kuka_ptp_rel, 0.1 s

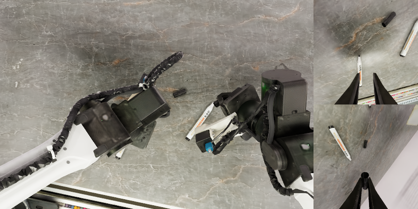R joints 21 92 66 -35 -14 -115, 352 -126 134, 36 40 -84, 56 64 54, 13. L joints -43 102 71 -48 0 -32, 263 56 73, 12 -13 -98, -21 -97 10, 28. Camera 233 9 748, 13 2 -99, 20 -98 1

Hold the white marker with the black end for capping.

R: PTP_REL {A1 -0.03, A2 0.07, A3 0.17, A4 -0.14, A5 -0.09, A6 -0.02}
R: GRIP(0.0)
L: PTP_REL {A1 -0.07, A2 0.02, A3 0.06, A4 -0.05, A5 -0.05, A6 -0.02}
L: GRIP(28.3)
